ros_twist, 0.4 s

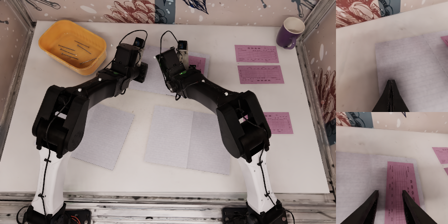R 521 -101 38, 68 -23 -70, -18 -97 14, 45. L 553 65 17, 67 -28 -69, -39 -92 0, 0. Camera -1 -3 854, 39 -4 -92, -2 -100 3

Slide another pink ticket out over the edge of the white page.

right_twist: {linear: {x: -0.011, y: -0.054, z: -0.004}, angular: {x: 0.02, y: 0.01, z: -0.01}}
right_gripper: {position: 0.046}
left_twist: {linear: {x: 0.000, y: 0.001, z: 0.001}, angular: {x: 0.00, y: 0.00, z: 0.00}}
left_gripper: {position: 0.000}
